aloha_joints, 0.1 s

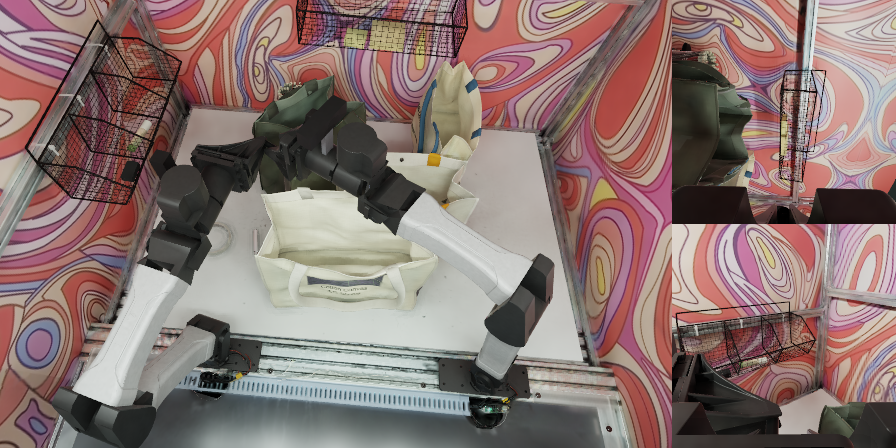R joints 55 103 103 -1 -4 0, 308 171 386, 50 87 -2, 87 -50 1, 39. L joints -13 47 54 -9 -3 -90, 306 197 391, 98 -18 -3, 3 -1 100, 10. Camera -155 27 961, 48 3 -88, 9 -100 1
[-0.232, 0.822, 0.947, -0.157, -0.047, -1.568, 0.13, 0.968, 1.797, 1.801, -0.020, -0.074, -0.004, 0.53]

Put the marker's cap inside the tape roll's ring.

[-0.118, 0.880, 1.013, -0.286, 0.018, -1.540, 0.00, 0.977, 1.797, 1.797, -0.022, -0.092, 0.003, 0.52]
